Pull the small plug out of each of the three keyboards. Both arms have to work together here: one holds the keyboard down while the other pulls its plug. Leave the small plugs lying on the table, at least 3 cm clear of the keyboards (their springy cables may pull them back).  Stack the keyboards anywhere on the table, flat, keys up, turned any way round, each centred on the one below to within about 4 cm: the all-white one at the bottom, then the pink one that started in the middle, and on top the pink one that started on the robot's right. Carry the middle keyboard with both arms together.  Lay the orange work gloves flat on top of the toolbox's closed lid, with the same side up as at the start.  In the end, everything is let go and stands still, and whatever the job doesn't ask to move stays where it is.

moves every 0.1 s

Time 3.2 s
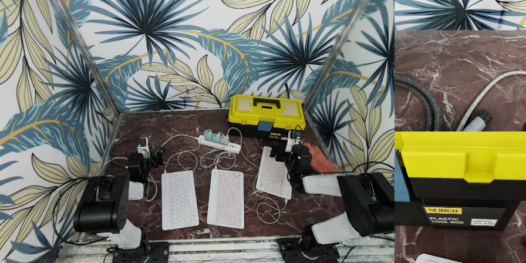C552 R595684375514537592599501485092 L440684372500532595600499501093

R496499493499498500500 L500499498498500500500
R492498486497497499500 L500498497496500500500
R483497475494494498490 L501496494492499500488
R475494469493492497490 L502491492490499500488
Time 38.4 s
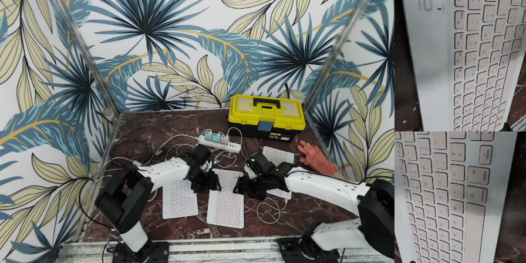C552 R539698323457590506589543487064 L512699326551585490585448490063

R502514499 L501513501
R503519497 L500512500
R504522496497500498500 L500513500
R505521495497500497500 L500511500
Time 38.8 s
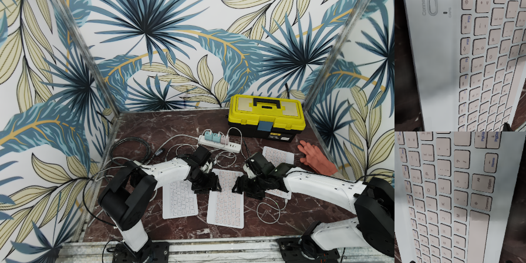C552 R538700323456590507589544488064 L512701327551585490585448490063

R505520495497500497500 L500511500
R504519495497500498500 L500511500
R505519495497500497500 L500511499
R505518494497500497500 L500510499
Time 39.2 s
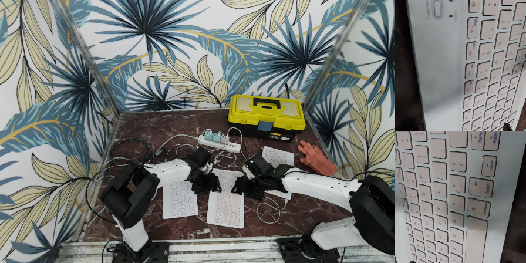C552 R538702324456590507589544488064 L512703327551585490585448490063

R505516494497500497500 L500508499
R506515494497500497500 L500506499
R506515493497500497500 L499506498
R507515493496500497500 L499505498
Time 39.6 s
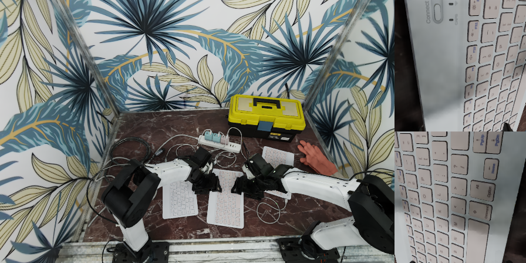C552 R537702324456589508589545488064 L513704327552585491584448489063

R507515493496500497500 L499505498
R506512494497500497500 L499504498
R503506497 L499503498
R501502499 L499503498
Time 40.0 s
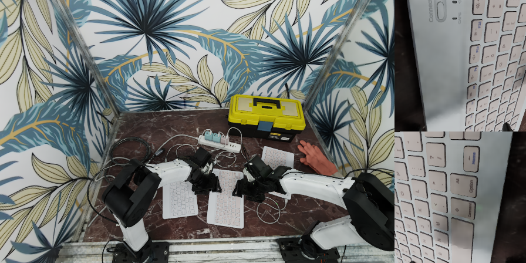C552 R539706322458591505590542487064 L512704327551585491585448490063

L499503498
L499503498
L499503498
L499503498
L499503498
L499503498
L499503498
L499503498
R498500501 L501502498
R494501501 L502502497
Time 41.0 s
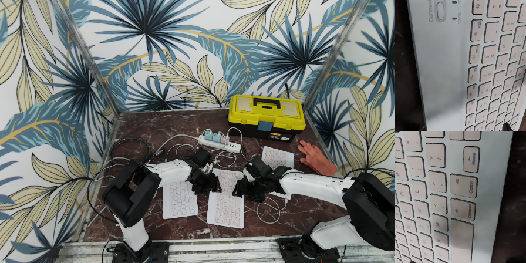C552 R539706322458591505590542487064 L513704327552585491585448489063

R495500502 L502502497
R494500502 L503502497
R493500502 L503502498
R493500502500500500494 L502502498499500501494
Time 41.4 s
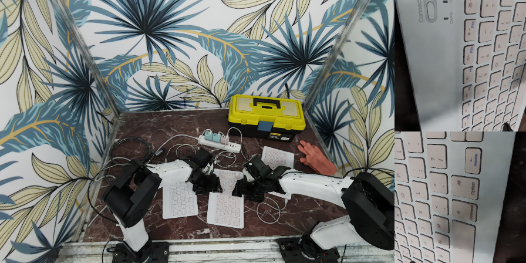C552 R539706322458591505590542487064 L513704327552585491584447488063

R494500502500500500494 L501502498499499501494
R495499501500500500478 L501502498498499501479
R495499501500500501482 L501502499498499501482
R494497502500500502490 L502500499498499500490
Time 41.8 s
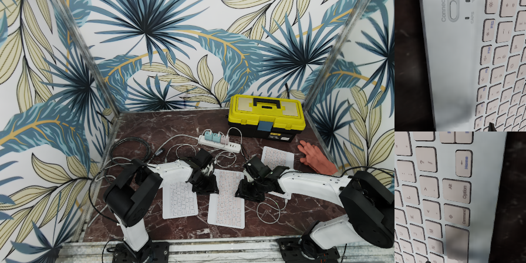C552 R540707322462592505591539486041 L512706327548587492586451489041

R490495503501499504500 L506497498498500497500
R490495503501499504500 L506497498498500497500
R490495503501499504500 L506497498498501497500
R490495503501499504500 L506497498498501497500
R490495503501499504500 L506497498499501497500
R490495503501499504500 L506497498499501497500
R490495503501499504500 L506497498499501497500
R490495503501499504500 L506497498499501497500
R490495503501499504500 L506497498499501497500
R490495503501499504500 L506497498499501497500
R490495503501499504500 L506497498499501497500
R490495503501499504500 L506497498499501497500
R488488508503498506500 L511489501500502494500
R486482513505498508500 L516482503501503492500
R486478513505498508500 L516478503501503492500
R486475513505498508500 L517473504501503492500
R485472512505498508500 L516469505502502492500
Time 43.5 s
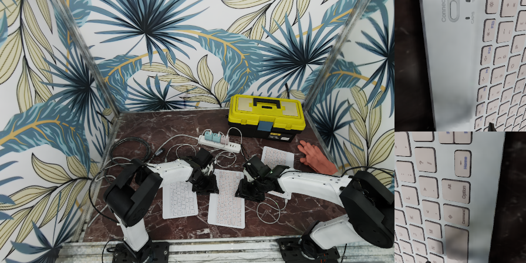C552 R540707322462593504591538485041 L512705326548587491587451489041

R484469511505498508500 L515466506502502491500
R482470511505497508500 L511465507503502491500
R480470510506497508500 L508463507503501491500
R475473510506496509500 L502464507504500491500
